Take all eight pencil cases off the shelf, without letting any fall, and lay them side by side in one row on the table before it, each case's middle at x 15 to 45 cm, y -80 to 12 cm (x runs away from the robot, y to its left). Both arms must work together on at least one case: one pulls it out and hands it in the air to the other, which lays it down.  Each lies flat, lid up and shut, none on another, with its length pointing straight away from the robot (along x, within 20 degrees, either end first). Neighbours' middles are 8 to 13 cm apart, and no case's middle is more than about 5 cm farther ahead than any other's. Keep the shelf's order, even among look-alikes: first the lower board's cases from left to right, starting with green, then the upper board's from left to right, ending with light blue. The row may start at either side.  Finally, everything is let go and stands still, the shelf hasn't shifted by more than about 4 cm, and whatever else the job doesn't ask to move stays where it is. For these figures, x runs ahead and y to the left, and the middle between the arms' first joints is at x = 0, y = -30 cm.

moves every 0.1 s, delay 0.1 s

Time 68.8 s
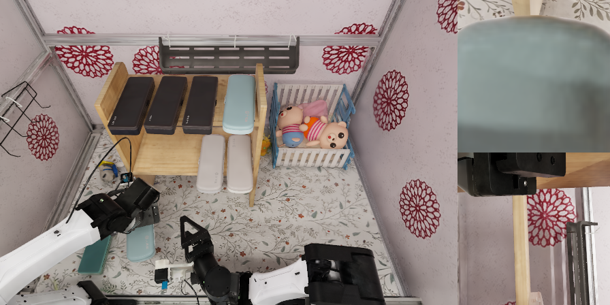C551 R468666324448498586504400500091 L430685342488585551597500522075

R522501515499502494500 L493511498500511500490
R522496518499501496500 L489513498500511499490
R521498521499500495500 L487518498501512499490
R518503519499499494500 L487518498500510499490
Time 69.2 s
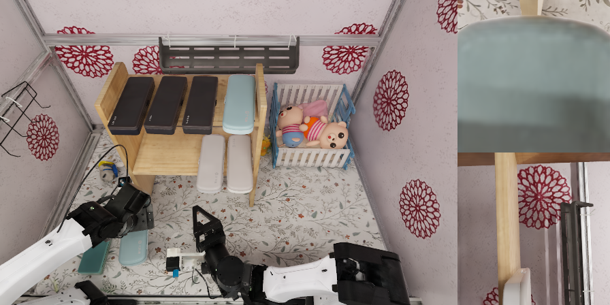C551 R477662331452498588503400499091 L424690340491586551599501515075

R515503521499499495500 L487522500501511499490
R510507522499497494500 L488525505502512499490
R507509520498497494500 L489525506502511499490
R503511524498497495500 L493527508502512498490
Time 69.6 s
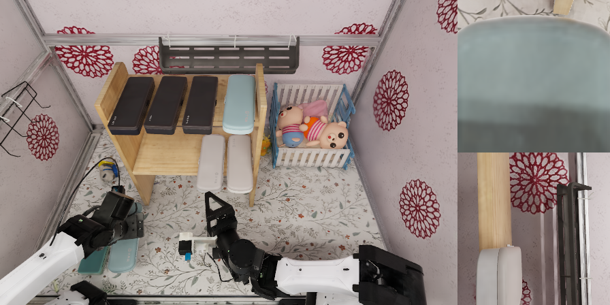C551 R485659340456498590503400499091 L416700337493587549599502511075

R497512525498496495500 L498528512504512497490
R494512521499496496500 L500523511504510498490
R490512522499496497500 L504521511505508498490
R486507520500495499500 L507516513506507498490
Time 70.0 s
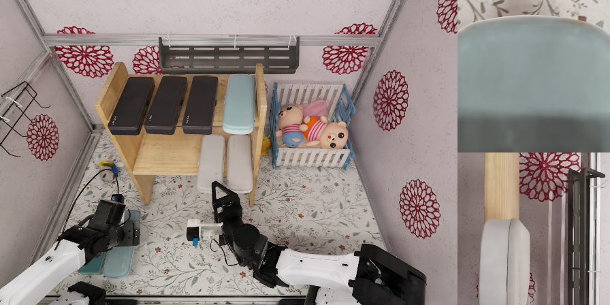C551 R487663347456502590498400501091 L414709338497588548600502504075

R485503521500495501500 L505517511505504498490
R487499517501496502500 L504513510504503498490
R488497514501497502500 L504509510505503498490
R488498511501497502500 L504506510505502498490
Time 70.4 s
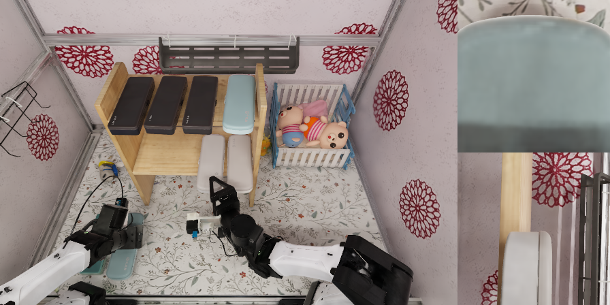C551 R484665353454503589497400502091 L414715338498587549600502502075

R490499512501498501500 L504506508504502498490
R491500511 L504506507503502498490
R492501511 L504506506503502498490
R492500511 L503506506503502498490
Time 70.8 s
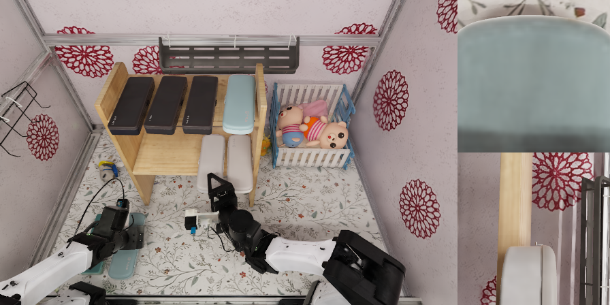C551 R483666356454503589498400502091 L414717339498586550600501502075

R492500511 L503506505502502498490
R493499508 L503504505502502498490
R494499505 L503501505502502498490
R494499504 L503500505502502499490
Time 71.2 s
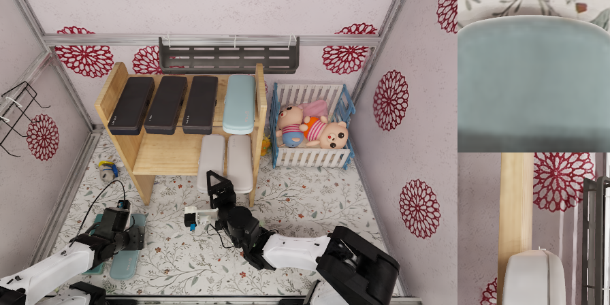C551 R483666358453503588498400502091 L414719339499586551600501501075

R495499504 L502500504
R495500504 L502500503
R495500504 L502500503
R496500503 L502500503
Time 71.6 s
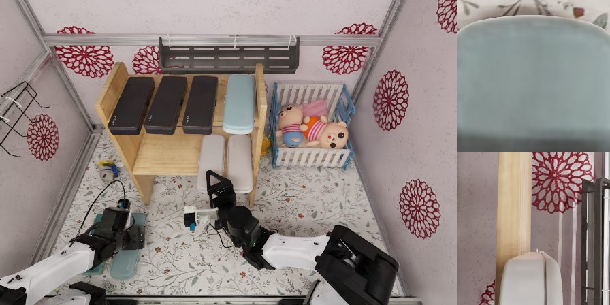C551 R482666358453502588498400502091 L415719340499586551600501501075

R497499501 L501501502
R499498501
hold
hold
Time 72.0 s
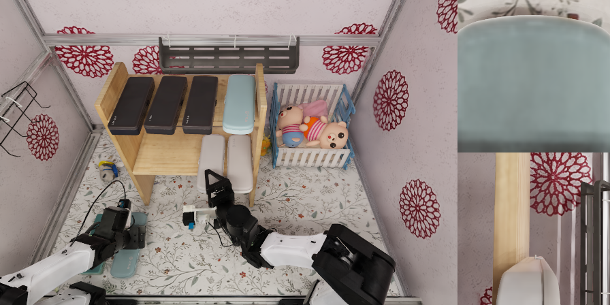C551 R481665359452502588499400501091 L415719340500585552600500500075

hold
hold
R500501500500500500460 L500500499500499500518
R500501500500500500460 L500500499500499500518
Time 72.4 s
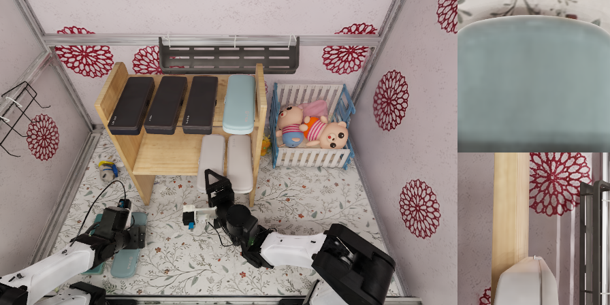C551 R481665359452502588499400501072 L415719341500585552600500499076

R500501500500500500460 L500500499500500500516
R500500500500500500460
R500500499500500500460
R500500499500500500478
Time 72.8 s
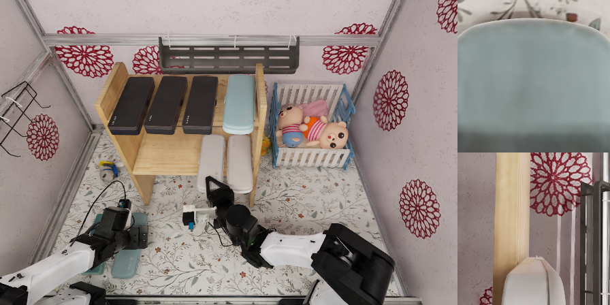C551 R481666359452502588499400501019 L415719340500585552600500499091

R500501500500500500482
R500500500500500500482
R500500499500500500482
L500496499
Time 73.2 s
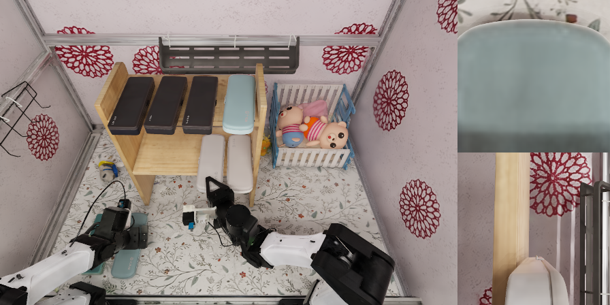C551 R481666359452502588499400501019 L415719340500585552600500499091

L500491500
L500486499
L501481500
R500488498 L502473502
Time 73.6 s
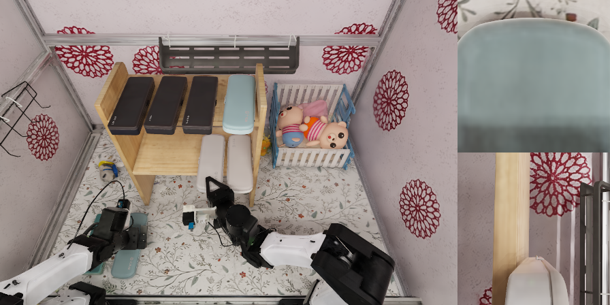C551 R481666359452502588499400501019 L415716340500585553600500499091

R500476497 L501469502
R501463493 L502465499
R501454489 L503465497497498500500
R501464477 L505463494497497501500
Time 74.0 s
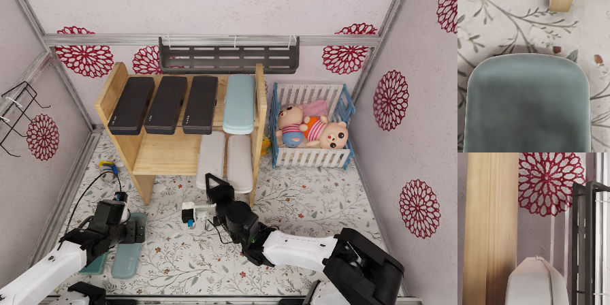C551 R481659358452501588499400501019 L416707342501584555600499499091

R500479468 L506463493496496501500
R501494461498501497490 L507461491496495502500
R503498460498503497490 L507461491496494502500
R503501460498504497490 L507464491497493502500
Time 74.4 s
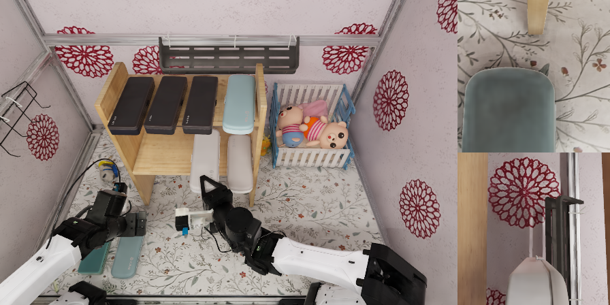C551 R478648345448499586501400499019 L421692341502584555600498499091

R502506460498505497490 L506468491496492502500
R503509466498506497490 L503475492496492502500
R502513468499506497490 L503476493497492502500
R501515469499506499490 L504475493497493503500
